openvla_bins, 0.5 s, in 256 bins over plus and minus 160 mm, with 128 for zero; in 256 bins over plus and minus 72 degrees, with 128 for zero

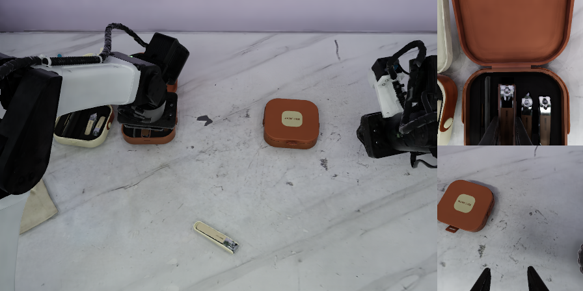R 266 -24 782, -15 -3 99, 97 -19 14, 38. L -141 -55 907, -16 15 97, 98 9 15, 17. Camera 724, -1 -59 -80

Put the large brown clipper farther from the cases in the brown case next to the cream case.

128 128 128 128 128 128 105 135 134 124 128 128 128 29
